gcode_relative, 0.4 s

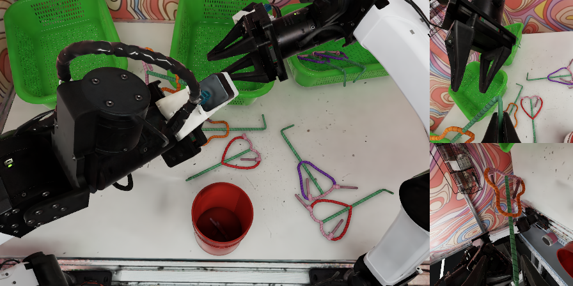R 303 -10 328, -18 91 -38, -20 -41 -89, 38. L 234 15 320, 67 -64 -39, -74 -52 -43, 5. Camera -16 15 690, 45 -3 -89, -1 -100 3

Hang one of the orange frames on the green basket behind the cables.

T1 G91 G1 X0.0 Y-0.3 Z-0.1 A0.2 B0.0 C0.1 S37.7
T2 G91 G1 X0.4 Y-0.7 Z0.9 A-0.3 B-0.2 C0.2 S1.7
